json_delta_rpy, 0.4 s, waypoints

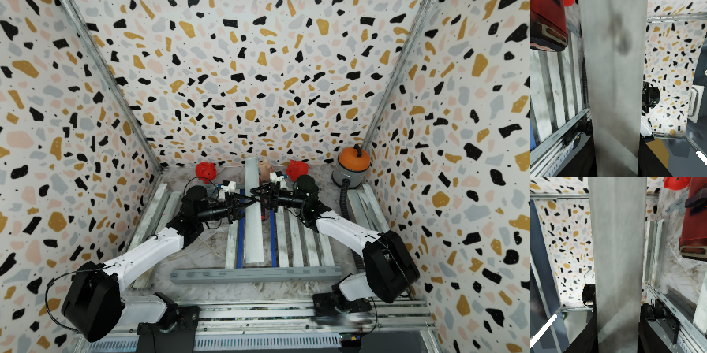R 306 -19 300, 28 96 -3, -2 -2 -100, 35. L 267 -10 297, 21 -97 -10, 2 -10 99, 33. Camera -144 -22 891, 67 -5 -74, -9 -100 -1

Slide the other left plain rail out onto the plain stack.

{"right": {"position": {"x": 4.2, "y": -2.4, "z": 5.5}, "rotation": {"roll": 0.9, "pitch": -0.5, "yaw": -1.8}, "grip": 0.00}, "left": {"position": {"x": -0.4, "y": 0.1, "z": 2.0}, "rotation": {"roll": -0.2, "pitch": -0.3, "yaw": -0.7}, "grip": 0.00}}
